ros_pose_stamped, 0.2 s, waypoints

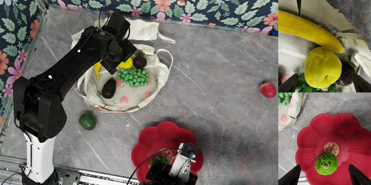R 125 -92 134, 49 7 -87, -21 -96 -19, 88. L 490 127 62, 23 -15 -96, 75 -61 28, 92. Camera 166 1 732, 28 6 -96, 16 -99 -1
right_pose: {position: {x: 0.1246, y: -0.0919, z: 0.1339}, orientation: {x: -0.959, y: 0.128, z: -0.244, w: 0.067}}
right_gripper: {position: 0.0882}
left_pose: {position: {x: 0.4895, y: 0.1267, z: 0.0622}, orientation: {x: 0.893, y: 0.427, z: 0.072, w: 0.120}}
left_gripper: {position: 0.0924}

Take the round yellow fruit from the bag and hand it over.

right_pose: {position: {x: 0.2094, y: -0.1126, z: 0.1798}, orientation: {x: -0.892, y: 0.097, z: -0.400, w: 0.184}}
right_gripper: {position: 0.0893}
left_pose: {position: {x: 0.4920, y: 0.1210, z: 0.0333}, orientation: {x: 0.897, y: 0.421, z: 0.056, w: 0.124}}
left_gripper: {position: 0.0921}
